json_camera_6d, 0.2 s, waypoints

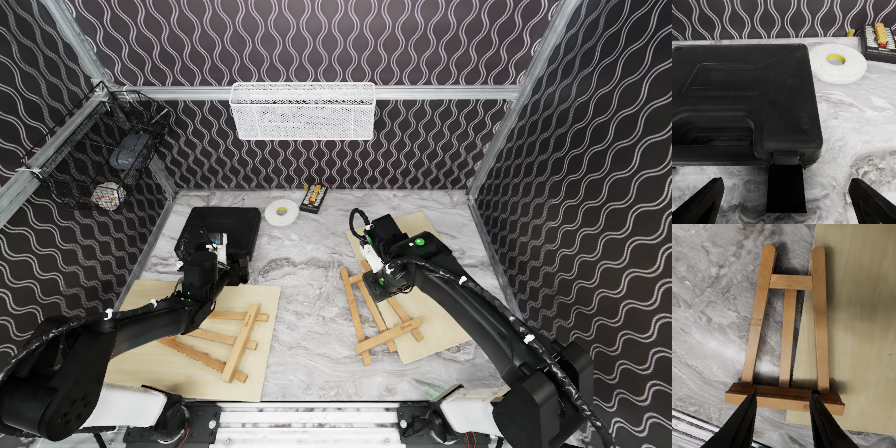R 105 155 696, -11 43 90, 91 -33 27, 39. L -306 103 833, 1 -36 93, 100 2 0, 92. Camera 800, 0 -63 -78
{"right": {"position": [0.105, 0.155, 0.696], "rotation": [-0.410, -0.841, 0.353, 0.905, -0.329, 0.269], "gripper": 0.039}, "left": {"position": [-0.306, 0.103, 0.833], "rotation": [0.013, -0.932, -0.362, 1.000, 0.015, -0.004], "gripper": 0.092}}

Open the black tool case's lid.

{"right": {"position": [0.105, 0.155, 0.696], "rotation": [-0.410, -0.841, 0.353, 0.905, -0.329, 0.269], "gripper": 0.040}, "left": {"position": [-0.306, 0.102, 0.835], "rotation": [0.012, -0.932, -0.361, 1.000, 0.017, -0.009], "gripper": 0.094}}
